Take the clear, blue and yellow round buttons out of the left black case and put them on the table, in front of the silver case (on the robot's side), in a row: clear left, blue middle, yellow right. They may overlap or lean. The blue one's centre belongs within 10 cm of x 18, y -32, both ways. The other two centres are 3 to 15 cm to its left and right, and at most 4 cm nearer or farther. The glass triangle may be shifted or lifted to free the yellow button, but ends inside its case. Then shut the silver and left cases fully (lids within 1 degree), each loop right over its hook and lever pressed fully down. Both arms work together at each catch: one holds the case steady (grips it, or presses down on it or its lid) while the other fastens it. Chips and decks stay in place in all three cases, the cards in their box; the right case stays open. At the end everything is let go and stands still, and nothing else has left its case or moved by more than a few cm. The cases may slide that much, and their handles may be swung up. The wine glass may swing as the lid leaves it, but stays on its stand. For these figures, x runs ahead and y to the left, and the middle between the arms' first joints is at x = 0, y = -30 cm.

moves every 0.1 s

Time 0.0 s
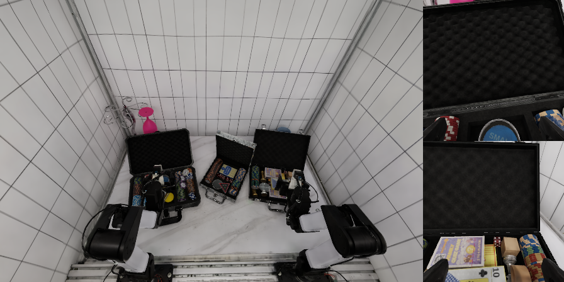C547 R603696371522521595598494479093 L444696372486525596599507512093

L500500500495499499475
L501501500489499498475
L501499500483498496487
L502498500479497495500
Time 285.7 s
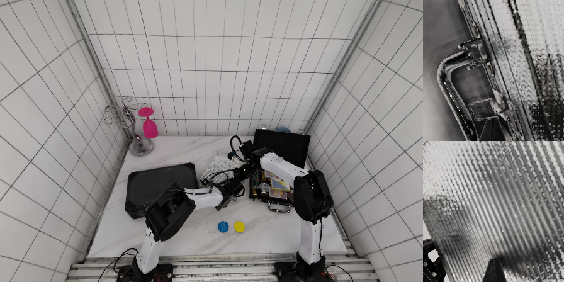C547 R534705370457590505574531560000 L518721355498588548569466564000

R524551469481501485500 L495495503
R524551469481501485500 L495494503
R524551469481501485500 L495494502
R524551469481500485500 L496494503
R524551469481500485500 L496493503
R524551469481501485500 L496493503
R524551469481501485500 L496493503
R524551469481501485500 L496493503
R524551469481500485500 L496494503
R524551469481500485500 L496494503
R524551469481501485500 L497496503
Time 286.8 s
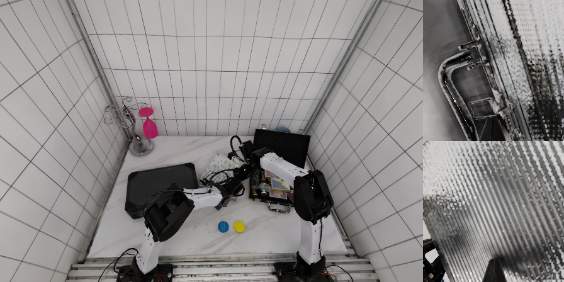C547 R534705370457590505574531560000 L517720355499588548569466564000

R524551468481501485500 L497497503
R525551468481500485500 L498498503
R525551468481501484500 L499501502
R525551468481501484500 L500502501
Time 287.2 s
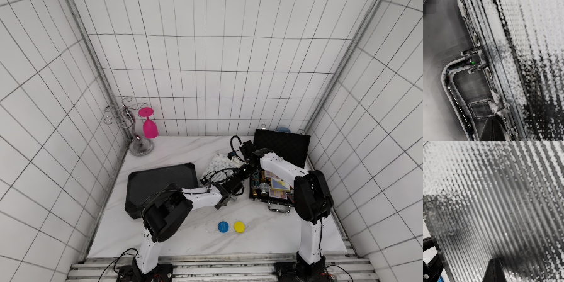C547 R534705371457590506574531560000 L517719355498587549568466565000

R525551468481501484500 L500503501
R525551468481501484500 L502502499
R525551468481501484500 L504502497
R525551468481501484500 L506502495
R525550468481501484500 L508502493
R525551469481501484500 L509503493
R525551468481501484500 L509503493
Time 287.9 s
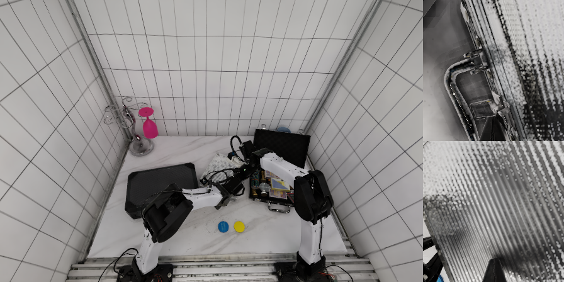C547 R534705371457590506573531560000 L516718356496587550568466565000

R525551468481501484500 L510506494
R525551468481501484500 L511508495
R525551468481501484500 L511508495
R525551468481501484500 L510508495
R525551468481501484500 L510508495
R525551468481501484500 L511508495
R525551468481501484500 L511508495
R525551468481501484500 L511508495
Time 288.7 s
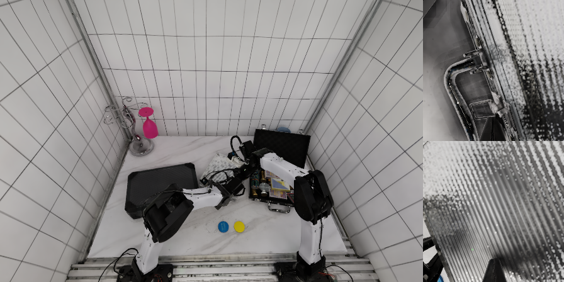C547 R534705371457590506573531560000 L516719356495586550568466565000

R525551468481501484500 L510507494
R525551468481501484500 L508507493497502498500
R525551468481501484500 L508507493497502498500
R525551468481501484500 L507507494496502497500
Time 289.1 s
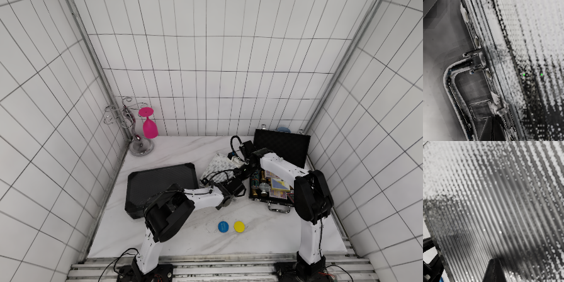C547 R534705371457590506573531560000 L516719356494586551568466565000

R525551468481501484500 L506507495497502497500
R525551468481501484500 L506506495497502498500
R525551468481501484500 L506506495497502498500
R525550468481501484500 L504506496497502498500
R525551468481501484500 L502506497497501498500
R525551468481501484500 L500505499497501498500
R525551468481501484500 L500505499497502498500
R525550468481501484500 L500505498497502498500
R525551468481501484500 L500504498497502498500
R525551468481501484500 L500505498497502498500
R525551468481501484500 L500504498497502498500
R525551468481501484500 L500505498497502498500
R525551468481501484500 L500505498497502498500
R525551468481501484500 L500505498497502498500
R525551468481501484500 L500505498497502498500
R525551468481501484500 L500502498497502498500
R525551468481501484500 L500499497497502498500
R525551468481501484500 L501497497497502498500
R525551468481501484500 L501494496497502498500
R525551468481501484500 L502494494497502498500
R525551468481501484500 L504493492497501498500
R525551468481501484500 L505493492498501498500
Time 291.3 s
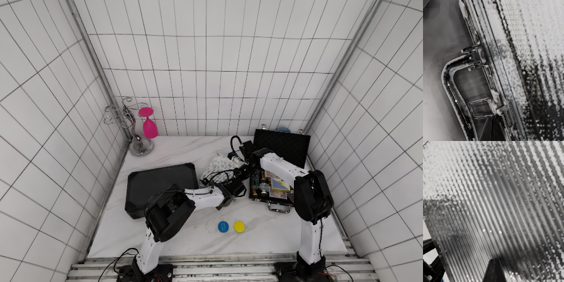C547 R534705371457590506573531560000 L517719355495586550568466565000

R525551468481501484500 L504493494498501497500
R525551468481501484500 L503492496
R525551468481501484500 L503492496
R525551468481501484500 L503492496
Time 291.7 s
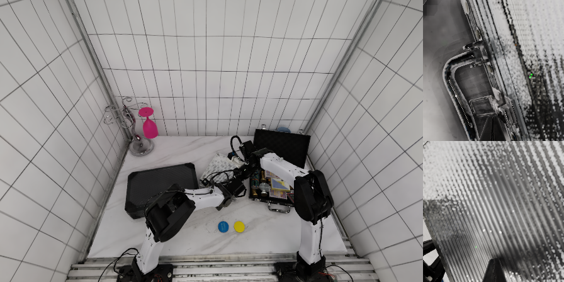C547 R534705371457590506573531560000 L517720355495587549568466566000

R525551468481501484500 L503492497
R525551468481501484500 L502492497
R525551468481501484500 L502491498
R525551468481501484500 L501491499
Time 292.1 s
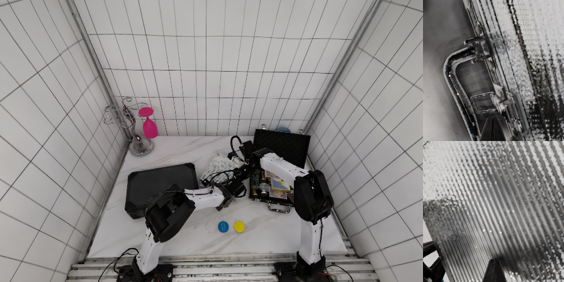C547 R534705371457590506573531560000 L518719354496587548568467566000

R525551468481501484500 L501492500
R525551468481501484500 L500495501
R525551468481501484500
R525551468481501484500
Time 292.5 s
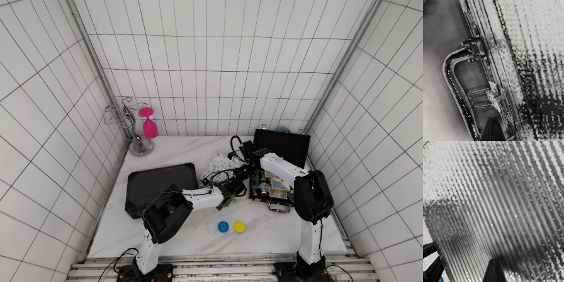C547 R534705371457590506573531560000 L518717354497587549567465565000

R525551468481501484500
R525551468481501484500 L499504501
R525551468481501484500 L500507501
R525551468481501484500 L500510501
R525551468481501484500 L499513501
R525551468481501484500 L499513501
R525551468481501484500 L498513500
R525551468481501484500 L498513500
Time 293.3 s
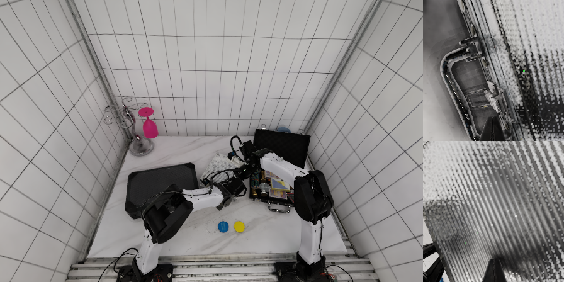C547 R534705371457590506573531560000 L518717354498587550567464565000

R525551468481501484500 L497513499
R525551468481501484500 L497513499
R525551468481501484500 L497513499
R525551468481501484500 L498512500
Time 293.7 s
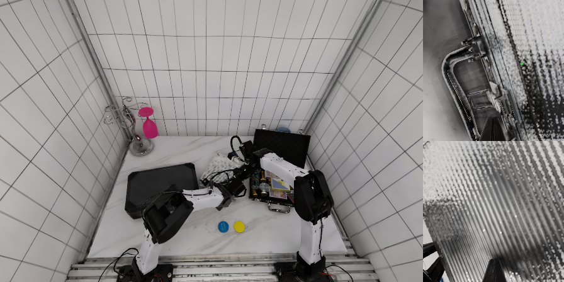C547 R534705371457590506573531560000 L518718354498587549567465565000

R525551468481501484500 L499510500
R525551468481501484500 L499506500
R525551468481501484500 L499502500
R525551468481501484500
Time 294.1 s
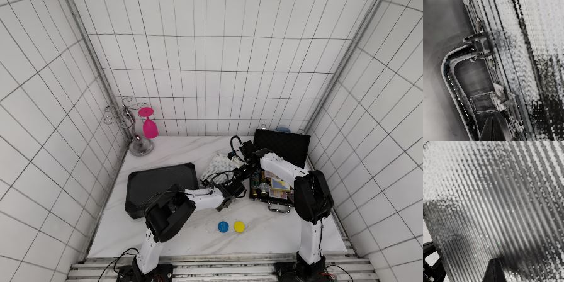C547 R534705371457590506573531560000 L518720354497587549568466565000

R525551468481501484500
R525551468481501484500 L499500501
R525551468481501484500 L498500502
R525551468481501484500 L497500503
R525551468481501484500 L496500504
R525551468481501484500 L497500504
R525551468481501484500 L497499503
R525551468481501484500 L498499502
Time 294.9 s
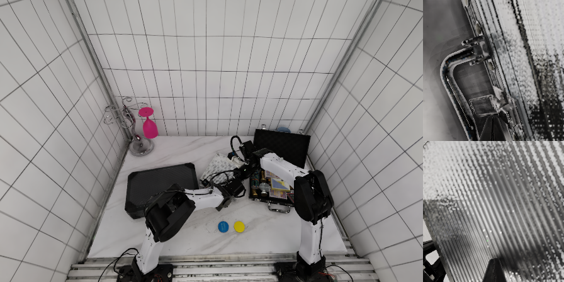C547 R534705371457590506573531560000 L518721355497587549568466565000

R525551468481501484500 L497499502
R525551468481501484500 L497499502
R525551468481501484500 L497499502
R525551468481501484500 L498499501
R525551468481501484500
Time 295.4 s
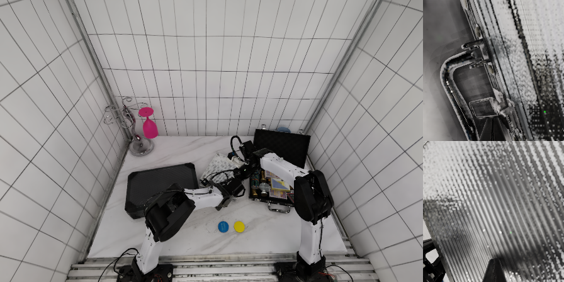C547 R534705371457590506573531560000 L517721355497587549568466565000

R525551468481501484500
R525551468481501484500 L498499501
R525551468481501484500 L497499502
R525551468481501484500 L496499502
R525551468481501484500 L495498503
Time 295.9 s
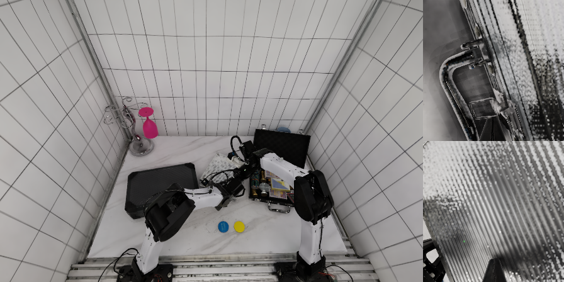C547 R534705371457590506573531560000 L517721355498588548568466565000

R525551468481501484500 L495498503
R525551468481501484500 L495497503
R525551468481501484500 L495497503
R525551468481501484500 L495497503
R525551468481501484500 L495497503
R525551468481501484500 L495497503
R525551468481501484500 L495497503
R525551468481501484500 L495497503
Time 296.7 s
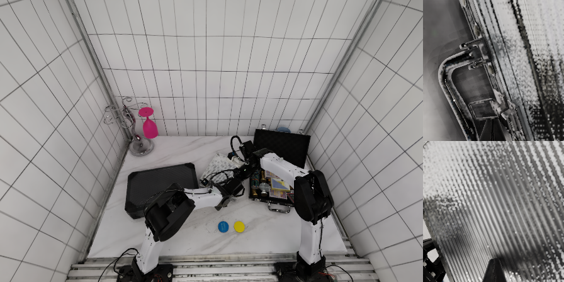C547 R534705371457590506573531560000 L517721355498588548568466565000

R525551468481501484500 L496497503
R525551468481501484500 L496496503
R525551468481501484500 L496496503
R525551468481501484500 L496496503
R525550468481501484500 L496496503
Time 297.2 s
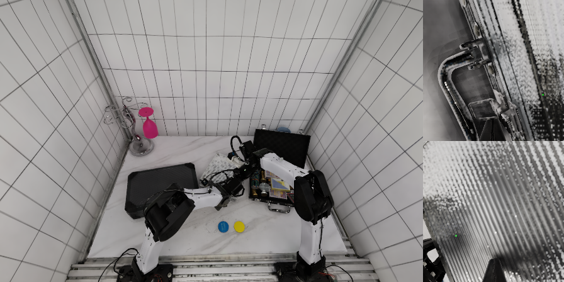C547 R534705371457590506573531560000 L517721355499588548568466565000

R525551468481501484500 L497497503
R525551468481501484500 L497496503
R525551468481501484500 L497495503
R525550468481501484500 L497494503
R525551468481501484500 L497493503
R525551468481501484500 L497494503
R525551468480501484500 L497495503
R525551468481501484500 L497495503
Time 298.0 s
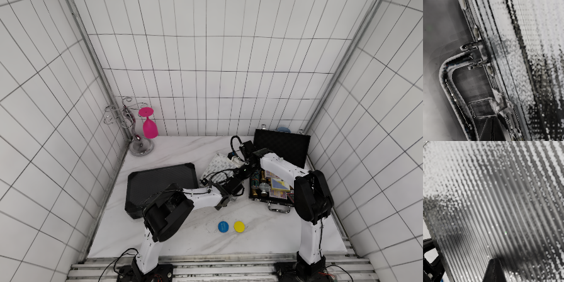C547 R534705371457590506573531560000 L517720355499588548568465565000

R525551468481501484500 L498496503
R525551468481501484500 L498496503
R525551468480501484500 L499498503
R525551468480501484500 L500499502
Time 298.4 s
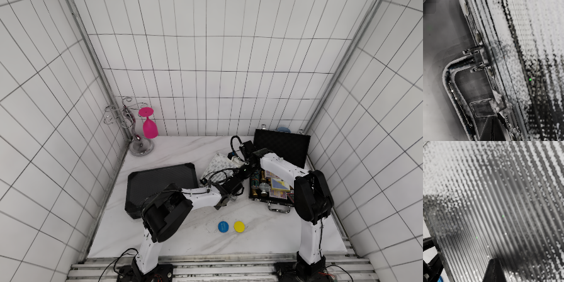C547 R534705371457590506573531560000 L517719355499588548568465565000

R525551468481501484500 L500500502
R525550468481501484500 L500500502
R525551468480501484500 L501500502
R525551468481501484500 L501500502
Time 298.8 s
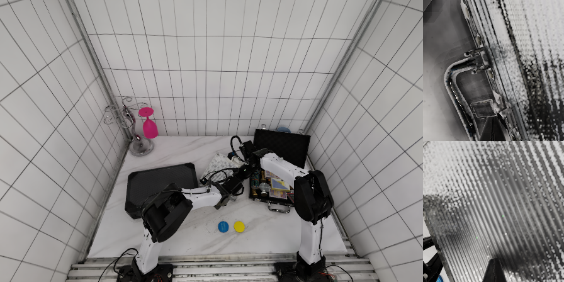C547 R534705371457590506573531560000 L516719355497587549568466565000

R525551468481501484500 L502501502
R525551468480501484500 L503501501
R525551468480501484500 L503501501
R525550468481501484500 L504499499
R525551468480501484500 L506496498
R525551468480501484500 L507496495
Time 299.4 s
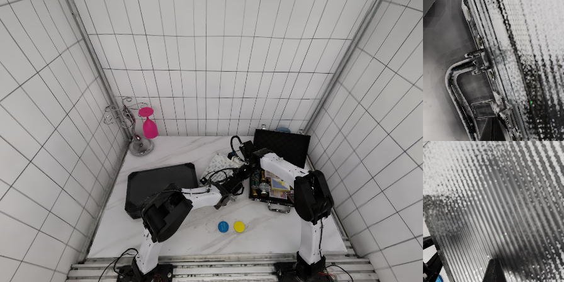C547 R534705371457590506573531560000 L516719356497587549568466565000

R525551468480501484500 L509496493
R525551468480501484500 L510497493
R525551468480501484500 L515499491499502496500
R525550468481501484500 L518500489497503495500
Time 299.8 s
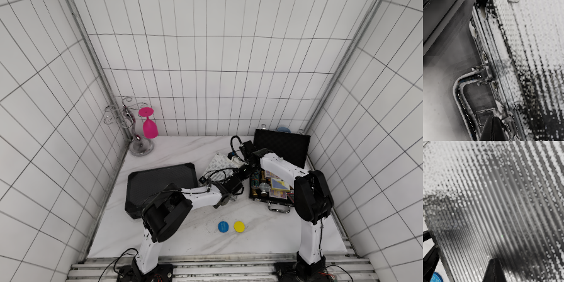C547 R534705371457590506573531560000 L513717357491585552568467566000

R525551468480501484500 L520501488496504494500
R525551468480501484500 L521502488496504493500
R525551468480501484500 L521502487496504493500
R525551468481501484500 L519502489496503493500
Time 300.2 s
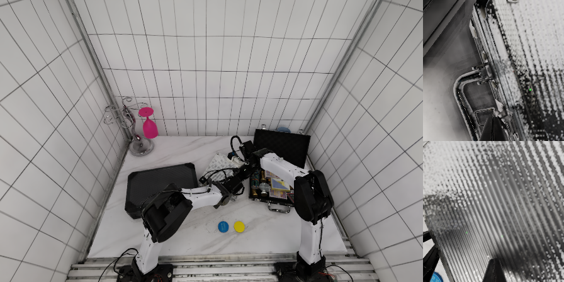C547 R534705371457590506573531560000 L514717356491585551568467566000

R525551468480501484500 L517502490496503494500
R525551468480501484500 L512502493497503495500
R525551468480501484500 L506502496497502497500
R525550468481501484500 L503502498
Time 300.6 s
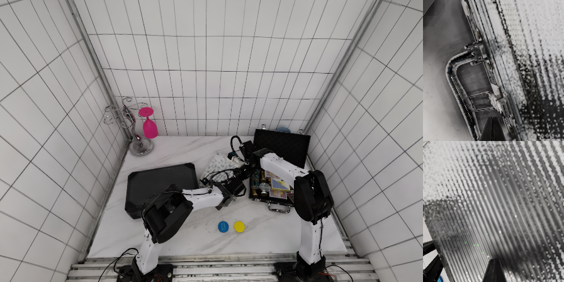C547 R534705371457590506573531560000 L517718354496587549568466565000

R525551468480501484500 L501501499
R525551468480501484500
R525551468480501484500
R525551468481501484500
R525551468481501484500 L499503501
R525551468480501484500 L499506501
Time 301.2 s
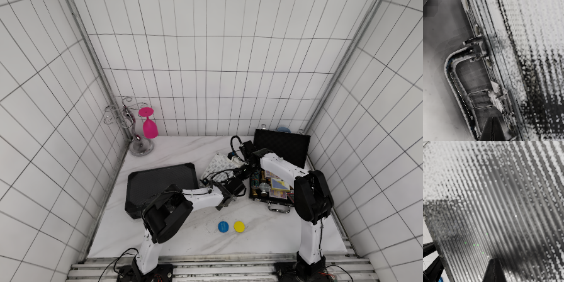C547 R534705371457590506573531560000 L518718354497588548568466565000

R525551468480501484500 L499509501
R525550468480501484500 L498512501
R525551468480501484500 L497512500
R525551468480501484500 L497512500
R525551468480501484500 L498512500
R525551468481501484500 L498512500
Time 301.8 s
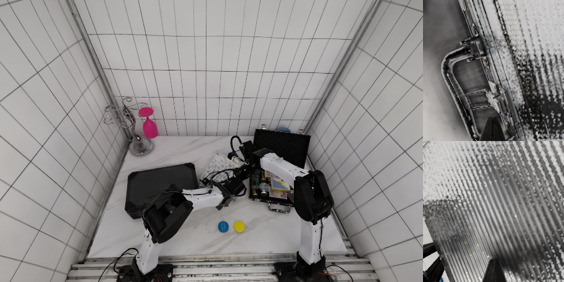C547 R534705371457590506573531560000 L518718354498587549568465565000

R525551468480501484500 L498512500
R525551468480501484500 L498511500
R525550468480501484500 L499509499
R525551468480501484500 L499503499
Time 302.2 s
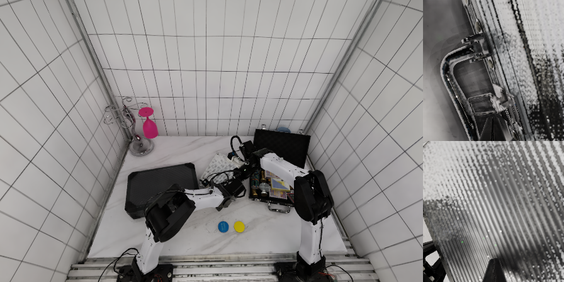C547 R534705371457590506573531560000 L518720354497587549568466565000

R525551468480501484500
R525550468481501484500
R525551468480501484500 L499500499
R525551468480501484500 L498501500
R525551468480501484500 L497501501
R525551468480501484500 L496501501
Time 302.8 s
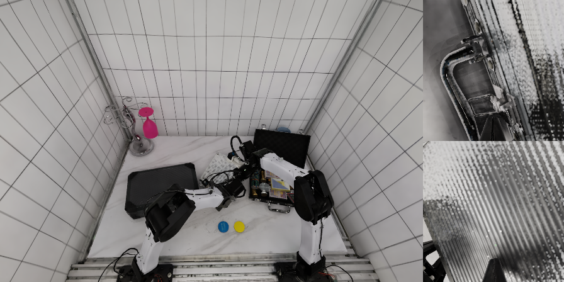C547 R534705371457590506573531560000 L518721354497587549568466565000

R525551468481501484500 L497500501
R525551468480501484500 L497500501
R525551468480501484500 L497499501
R525551468480501484500 L497499501
R525550468481501484500 L497499501
